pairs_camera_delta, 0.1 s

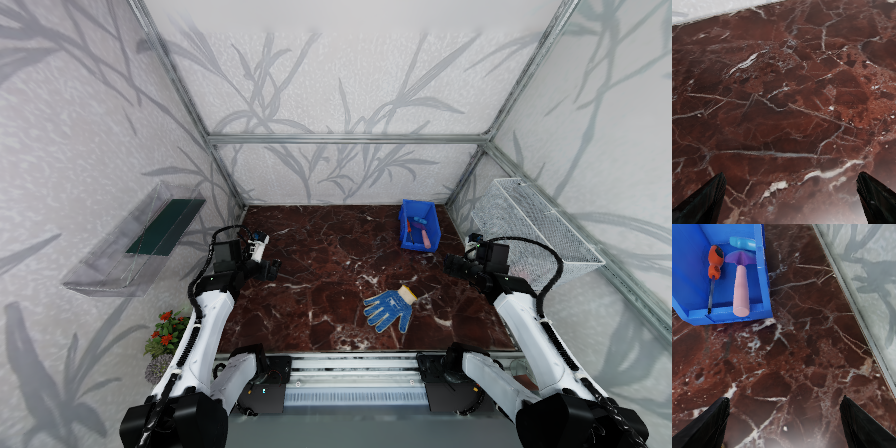R 432 142 699, 18 -2 98, 96 22 -18, 80. L -243 130 698, 19 -6 98, 96 21 -18, 92. Camera 789, 0 -64 -77

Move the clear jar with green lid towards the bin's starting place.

R: position x=+23 y=+78 z=-40 rotation rx=+1.8 ry=+8.7 rz=+8.1 grip=+9 | L: position x=+0 y=+0 z=+0 rotation rx=+0.0 ry=+0.1 rz=+0.0 grip=+1
